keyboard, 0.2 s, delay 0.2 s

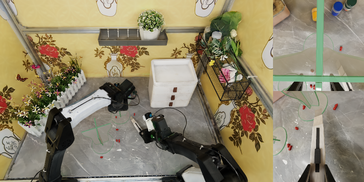R 40 830 392, -56 70 45, 82 37 44, 25. L -97 743 504, -6 93 37, 99 2 11, 43. Camera 894, 0 76 64, 100 -1 0

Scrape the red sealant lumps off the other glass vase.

R> x25 L> a3 r16 i1 e7
